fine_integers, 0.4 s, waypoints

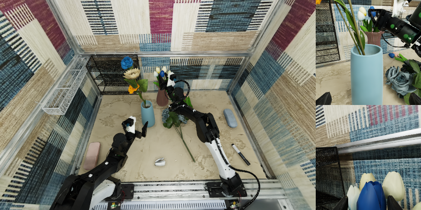R 631 24 288, 82 40 41, 48 -87 -10, 47. L 329 172 202, 92 -39 -1, -39 -92 0, 90. Camera -85 59 870, 62 0 -78, -2 -100 -2
63150,2367,28775,-14604,-2541,-22084,4716,32950,17235,20177,20102,-4095,19863,9015

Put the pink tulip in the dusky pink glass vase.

55810,-1748,32147,-14985,-2664,-21907,4819,32950,17237,20181,20101,-4096,19863,9080
